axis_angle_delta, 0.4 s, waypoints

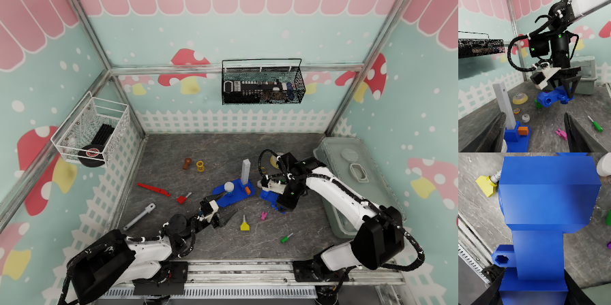R 218 -174 137, -6 13 -99, 85 -51 -11, 51. L 190 45 215, 49 -85 19, -83 -53 -17, 66. Camera -115 47 883, 63 -1 -78, -1 -100 0

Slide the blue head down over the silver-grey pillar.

right position: 1.5 4.5 2.5; rotation: 0.30 -0.31 0.90 22.7; gripper: 3.8
left position: 0.0 0.0 0.0; rotation: 0.48 -0.61 0.63 0.3; gripper: 6.6
